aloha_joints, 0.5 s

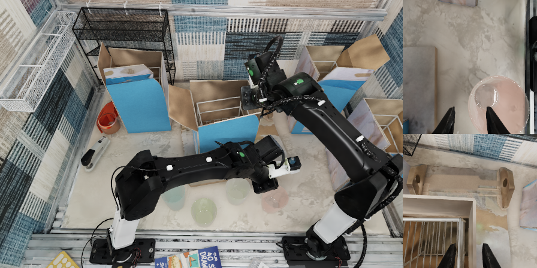R joints 35 95 105 -60 17 18, 385 -107 293, 66 10 -74, 17 -99 1, 29. L joints -67 113 91 -34 9 15, 176 -174 121, 6 -58 -81, -99 -10 0, 36. Camera -138 40 861, 56 1 -83, -1 -100 -2
[-1.162, 1.972, 1.597, -0.589, 0.162, 0.255, 0.39, 0.603, 1.662, 1.839, -1.044, 0.293, 0.307, 0.31]

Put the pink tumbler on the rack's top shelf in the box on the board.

[-1.162, 1.972, 1.597, -0.589, 0.162, 0.255, 0.39, 0.593, 1.627, 1.793, -1.000, 0.288, 0.297, 0.30]
